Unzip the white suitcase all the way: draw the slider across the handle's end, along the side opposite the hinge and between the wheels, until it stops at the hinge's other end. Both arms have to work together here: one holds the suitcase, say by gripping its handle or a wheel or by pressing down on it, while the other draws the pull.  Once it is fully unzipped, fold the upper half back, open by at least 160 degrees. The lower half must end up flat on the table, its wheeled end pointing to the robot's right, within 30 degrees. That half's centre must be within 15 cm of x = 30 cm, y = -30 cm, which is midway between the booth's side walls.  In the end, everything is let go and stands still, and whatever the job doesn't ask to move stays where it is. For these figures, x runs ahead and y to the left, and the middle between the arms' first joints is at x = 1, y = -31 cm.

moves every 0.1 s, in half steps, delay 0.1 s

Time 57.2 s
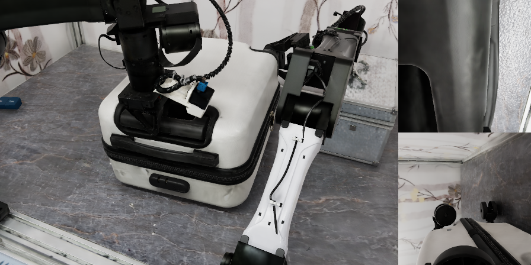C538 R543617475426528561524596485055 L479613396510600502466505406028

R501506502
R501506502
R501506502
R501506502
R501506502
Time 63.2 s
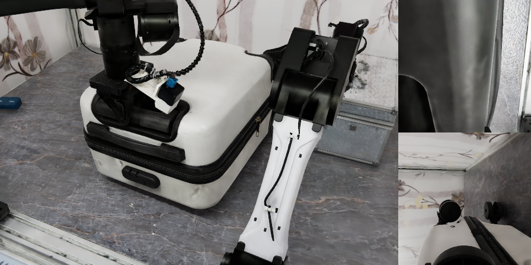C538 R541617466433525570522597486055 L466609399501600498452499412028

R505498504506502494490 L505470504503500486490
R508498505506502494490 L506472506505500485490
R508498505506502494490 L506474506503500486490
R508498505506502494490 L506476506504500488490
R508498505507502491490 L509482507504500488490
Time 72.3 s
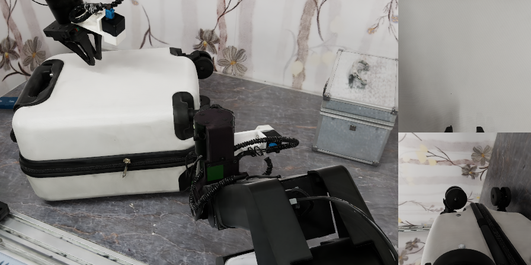C538 R507616406507515599502599484055 L448595428526596507456518412016

R474506437501516506490 L533488501491436496495
R467506438501510506490 L533488501492438498500
R463506438501504506490 L533488501492438498500
R460506440501500506490 L534488503492438498500
R458504441501498506490 L532492502492436498500
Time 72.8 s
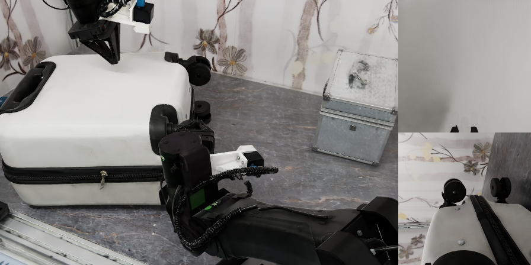C538 R498616394509513599501599487055 L458594426528596507488510401009

R459504448501496506490 L525492503492440498500
R463504454501494506490 L521492504495446499500
R471502464501494506490 L515492505497452499500
R483504475 L502494508501464502500
R486504480500498504490 L501494509501470502500
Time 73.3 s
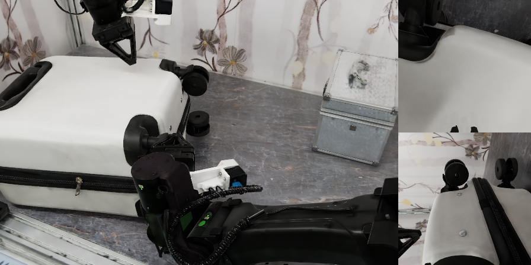C538 R489616385502512599499599488055 L466593424530595507517502401009

R487502482499498503490 L500494512504474502500
R484500481500496504490 L502492511504476502500
R485500483 L501494509504478502500
R485500483501496502490 L499494510504480502500
R483498483 L497496511505480504500
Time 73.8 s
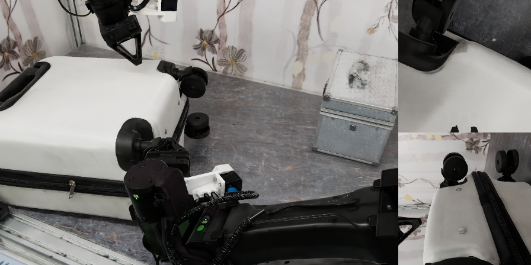C538 R487616382499511599498599489055 L469593423531595507529498404009

R480500482499492503490 L499498510505480504500
R477500486500492504490 L497500511506484506500
R477500488499490503490 L495502510506488506500
R478500490499490503490 L491500512509490507500
R479500492498490504490 L491500512509492507500
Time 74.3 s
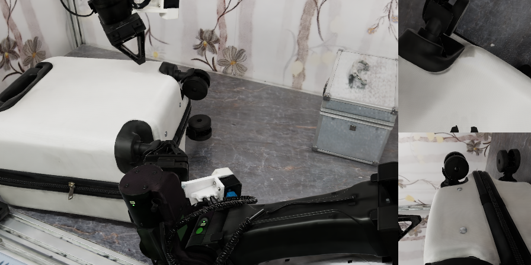C538 R487616380500510599498599490055 L470592423531595507535495407009

R477500493498490504490 L489502513509494507500
R477500493498490504490 L489500513509494507500
R477498493499490503490 L492502510509496507500
R477498493498490501490 L494500506505496504500
R477498493498490501490 L496502505
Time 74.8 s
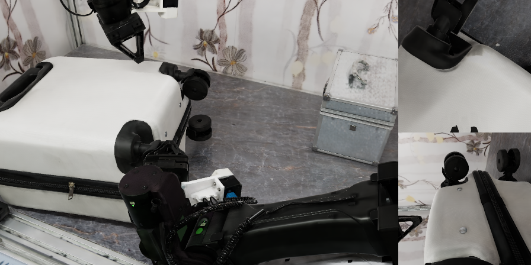C538 R487616380501510599497599490055 L469592424529595511538499407009

R477498493498488501490 L498502504
R477498493498488501490
R477498493498490501490
R477498493498490501490
R477500493498488501490 L474488499500496496500
R477498493498488501490 L447476497499490491500
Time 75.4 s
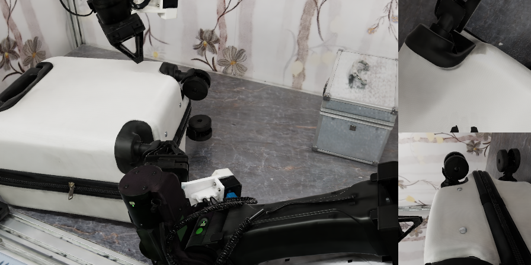C538 R487616380501510599497599490055 L469592424528595512538500408009

R477500493498488501490 L431466495500486488500
R478498495498490501490 L416446497502482480500
R481500495498490501490 L413438499503480475500
R485500498498492501490 L417452498503482477500
R488500500 L420468499500478481511
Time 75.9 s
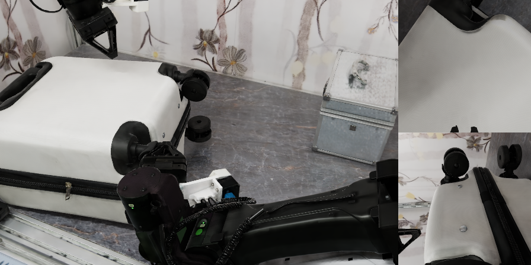C538 R485616379498510599497599490055 L455589423530594514547499412009

R493500500 L420484499497474483511
L429492498496476486506
L427500499493472488511
L426506500491470489511
L434510500492474491506
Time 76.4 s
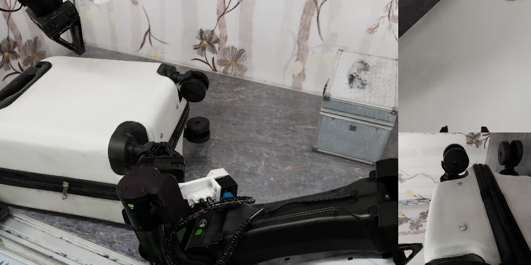C538 R484616379496510599497599489055 L439588424531593518561495421027

L433516501491470493511
L433520501491468496511
L444518501492472495505
L442520500493470497509
L433522501492466498509
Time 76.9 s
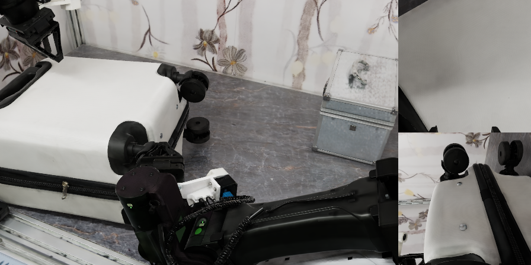C538 R484616379496511599497599489055 L426592426526595519576492435043

L421526501491458501506
L418524500491456501500
L442516493493470500500
L446514492496472500500
L451514492496474500500
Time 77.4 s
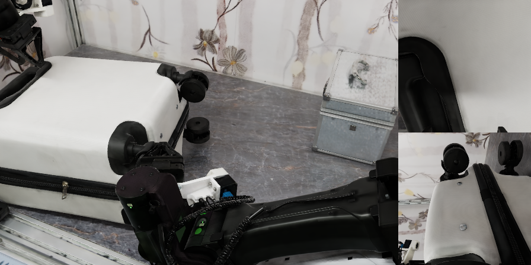C538 R484616379496511599497599489055 L414597428520596520589491456050

L446516492497472502500
L457510491497480502500
L463508489498484501500
L466508490498484501500
L465508488498484501500
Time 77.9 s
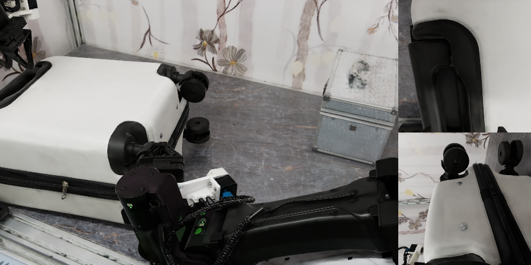C538 R484616379496511599497599489055 L407599428516597519595491469050

L468506489498486501500
L468508489499486503500
L469508488499488503500
L469508488499488503500
L473506490501490502500
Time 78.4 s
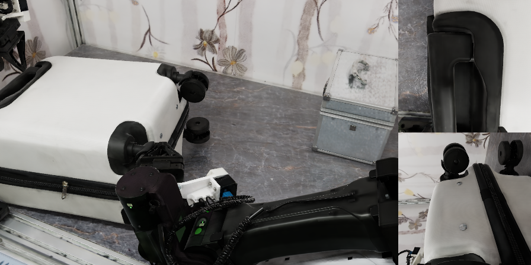C538 R484616379496511599497599489055 L403600428513597519597492477050

L479504489500492500500
L484504489
L487504489
L488504488
L488504488
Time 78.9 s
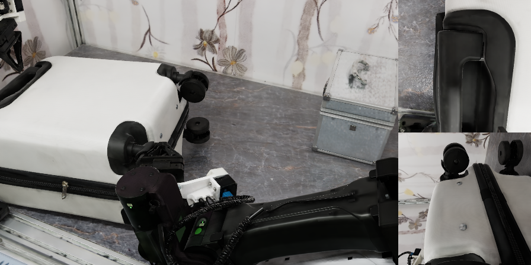C538 R484616379495511599497599489055 L401600428512597519598492480050

L492502491
L495500496
hold
hold
hold
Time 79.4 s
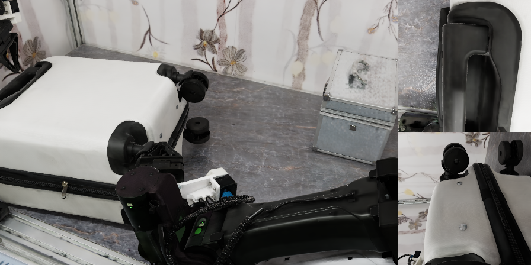C538 R484616379495511599497599489055 L400600427512597520598492481050

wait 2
L498514501496502505500
L496526505491504508500
L494538506486506511500
L495538510484506512500
L498526508491508508500
L501522506491506505500
